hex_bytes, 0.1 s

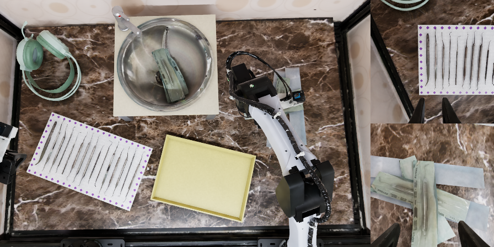R 261 818 156, 61 79 6, 15 -4 -99, 73. L -479 735 7, 12 95 30, 94 -1 -34, 20. Camera 885, -2 99 13, 100 2 0

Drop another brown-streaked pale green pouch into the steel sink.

7E18088537F98108043B2800800800800800800C80
